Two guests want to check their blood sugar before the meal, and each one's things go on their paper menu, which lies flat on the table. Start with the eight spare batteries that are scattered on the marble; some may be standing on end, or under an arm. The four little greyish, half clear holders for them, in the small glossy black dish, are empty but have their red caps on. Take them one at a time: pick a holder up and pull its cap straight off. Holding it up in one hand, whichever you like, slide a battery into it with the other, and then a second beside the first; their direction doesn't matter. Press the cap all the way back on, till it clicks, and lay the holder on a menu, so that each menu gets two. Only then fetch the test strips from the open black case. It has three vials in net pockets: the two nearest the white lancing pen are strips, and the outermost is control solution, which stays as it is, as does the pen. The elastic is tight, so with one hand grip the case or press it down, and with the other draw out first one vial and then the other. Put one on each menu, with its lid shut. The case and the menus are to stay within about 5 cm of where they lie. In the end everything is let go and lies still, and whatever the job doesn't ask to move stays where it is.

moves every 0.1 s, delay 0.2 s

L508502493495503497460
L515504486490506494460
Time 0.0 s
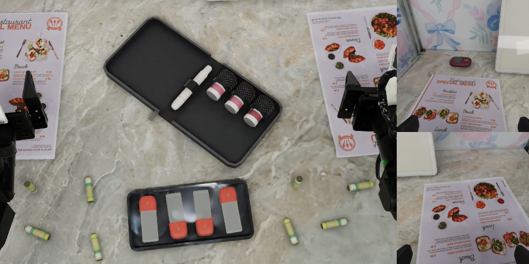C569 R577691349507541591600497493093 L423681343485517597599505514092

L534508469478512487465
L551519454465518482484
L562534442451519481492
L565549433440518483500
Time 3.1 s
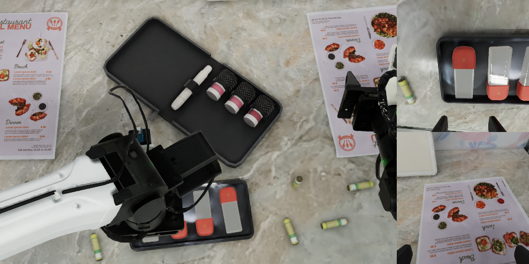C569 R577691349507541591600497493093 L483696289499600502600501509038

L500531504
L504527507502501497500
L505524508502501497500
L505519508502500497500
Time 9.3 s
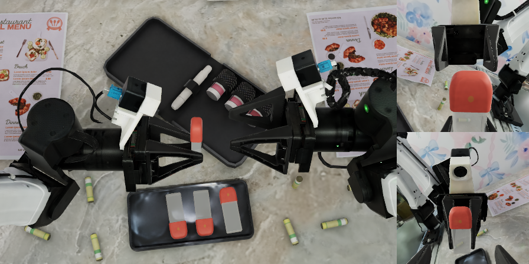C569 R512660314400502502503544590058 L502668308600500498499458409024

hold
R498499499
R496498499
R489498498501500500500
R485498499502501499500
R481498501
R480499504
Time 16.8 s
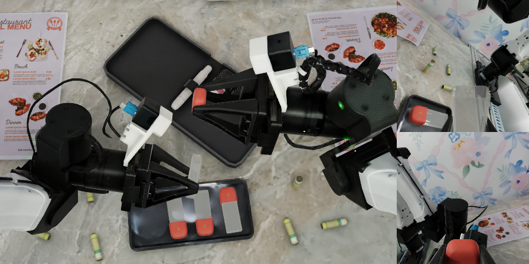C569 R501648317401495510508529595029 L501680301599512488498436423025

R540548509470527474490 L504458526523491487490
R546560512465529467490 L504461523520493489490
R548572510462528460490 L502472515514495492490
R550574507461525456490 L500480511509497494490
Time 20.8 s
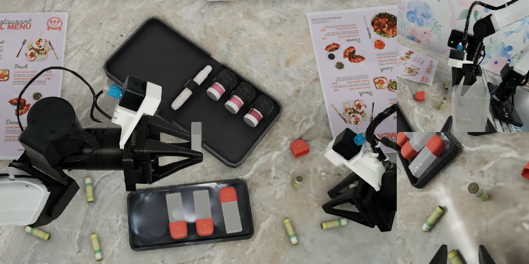C569 R553704298425565510540532586029 L502668309600501499499457410025

R498482516535496510500
R498484514524497507500
R499486512515499505500
R499488509510500505500
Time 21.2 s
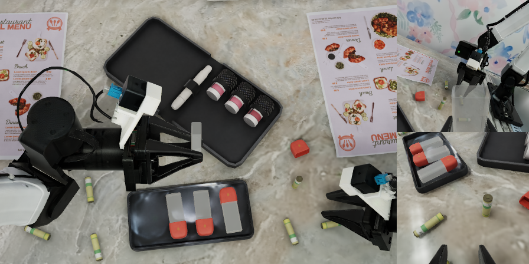C569 R552703298417551525532507594029 L502668309600501499499457410025

R499489508507501505500
R499490507505501505500
R499492506504501504500
R500494504502501503500
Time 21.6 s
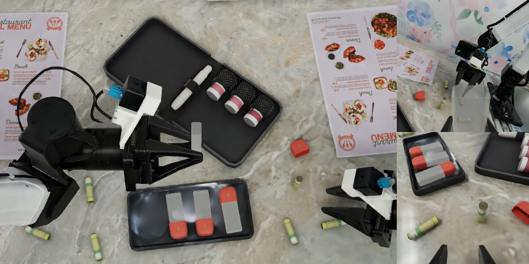C569 R552701300416547527531502595029 L502668309600501499499457410025

R500496503
R501498502
hold
hold
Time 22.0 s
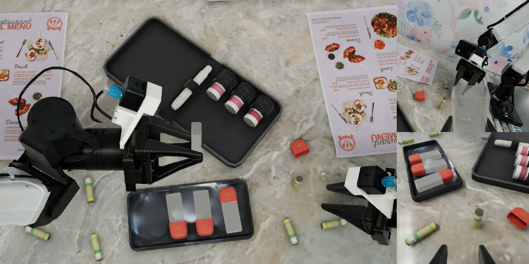C569 R552700300415544528532501595029 L502668309600501499499457410025

hold
hold
hold
hold
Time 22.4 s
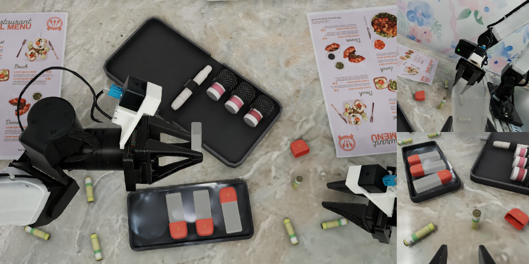C569 R552699301415544529532500595029 L502668309600501499499457410025

R499501501
R498502503
R496503507500502499500
R495505512500503499500
R491507514500503499500
R490507516500504499500
R488508516500504499500
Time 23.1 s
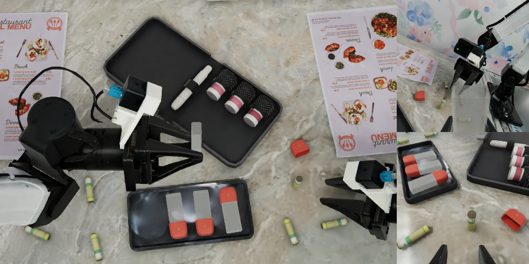C569 R551700303415544530533500594029 L502668309600501499499457410025

R486509516500504499500
R485510515501504499500
R484512514501504498500
R488510513501504498500
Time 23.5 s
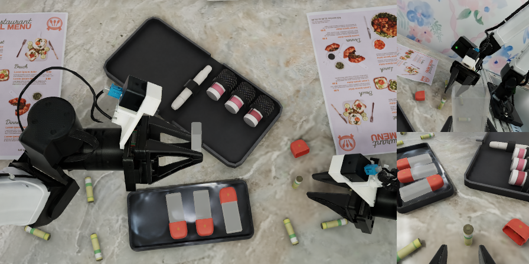C569 R545703306415543529534502594029 L502668309600501499499457410025

R492506513502504497500
R498503512503504497500
R500502508503503498500
R500503505501502498500
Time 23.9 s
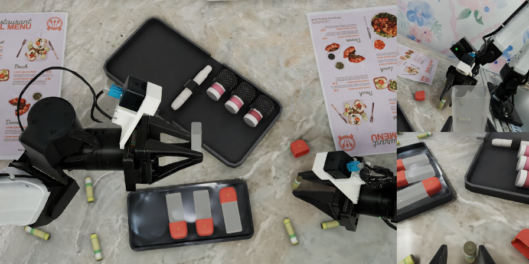C569 R542705308415544530535502594029 L502668309600501499499457410025

R500503502
R500503502
R500503502501502498500
R500502501
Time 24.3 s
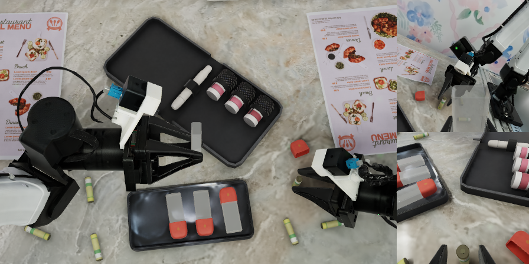C569 R542705309416544531536502593029 L502668309600501499499457410025

hold
hold
hold
hold
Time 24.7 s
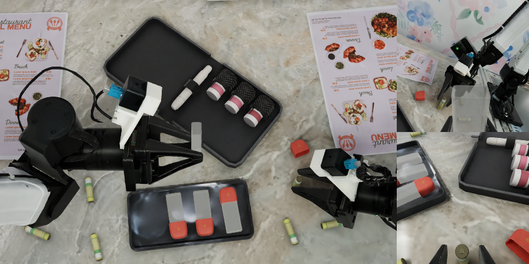C569 R542706309417545533537501593029 L502668309600501499499457410025

hold
hold
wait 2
R499499500501499500472
R499499500501499500472
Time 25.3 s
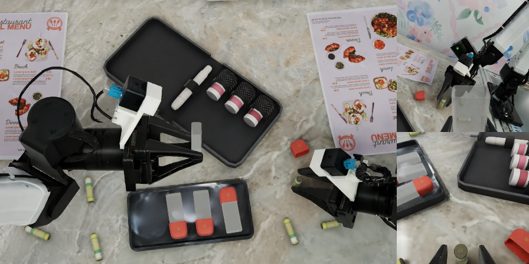C569 R542706309417545533537501593029 L502668309600501499499457410025

R500499500500500500490
R500499500500500500492
R500500500500500500492
R500501500500500500492
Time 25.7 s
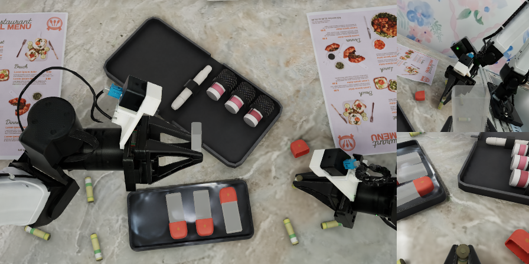C569 R542705309417545533537501593009 L502668309600501499499457410025

R500493500
R500486500
R496467502498498500492
R492452504496497501492
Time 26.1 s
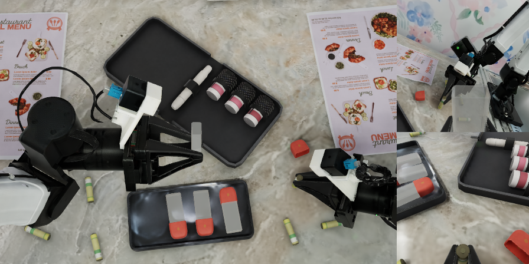C569 R542704309417545533537500593009 L502668309600501499499457410025

R482439508490493502492
R474437507483491503492
R467439506475489503492
R465439504472488502492
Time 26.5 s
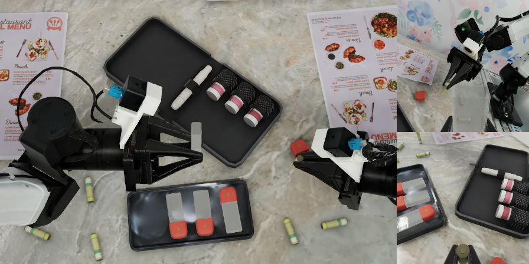C569 R537684314414543528530497595009 L502668309600501499499457410025

R464441504470488501492
R464441503469488500492
R464441502470488500492
R465440501470487499492
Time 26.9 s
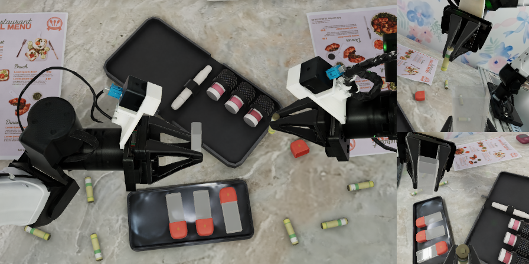C569 R524661320412546507515514598009 L502668309600501499499457410025

R467453496473489497492
R468466492476490495492
R470489485480492492492
R471502486484494489492
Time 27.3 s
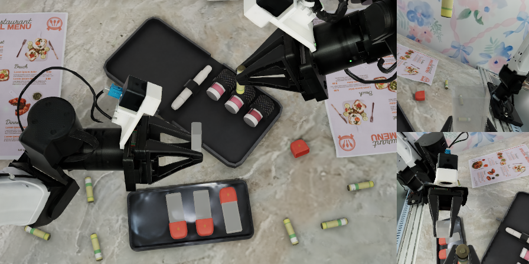C569 R511643325413548488503529596009 L502668309600501499499457410025

R476514489488496487492
R479518493492498486492
R487522495494498486492
R492523496496498486492
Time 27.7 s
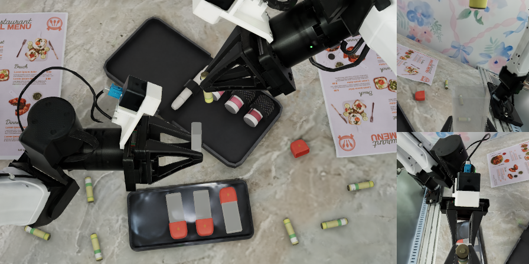C569 R501643320420554476498539592009 L502668309600501499499457410025

R496520498497499488492
R499517499498499491492
R500512500498500494492
R500508502498501496492
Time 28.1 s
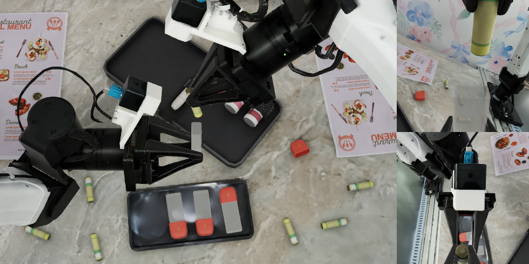C569 R499648318427562472500540592009 L502668309600501499499457410025

R500507502498501497492
R500506502498500498492
R499505502
R499505502
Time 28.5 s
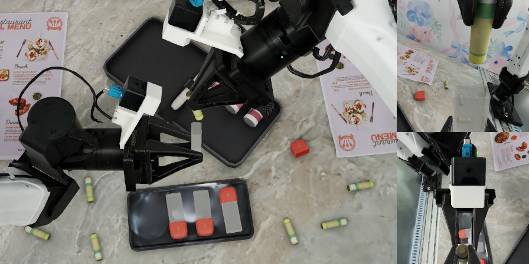C569 R499649318428564473501540592009 L502668309600501499499457410025

R499504502
R500502501
hold
hold
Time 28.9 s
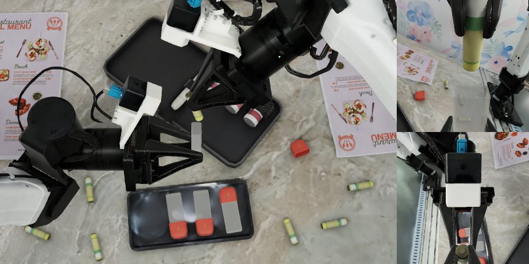C569 R499650318429564472502542591009 L502668309600501499499457410025

hold
hold
hold
hold
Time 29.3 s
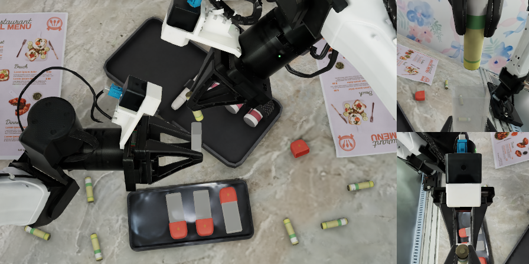C569 R499650318429564472502542591009 L502668309600501499499457410025

R501504499
R502507498500501500492
R502512496
R503514494499501499492
R503510493 L500501500
R504506492502501500492
R504507491501501499492 L500497500503499498490
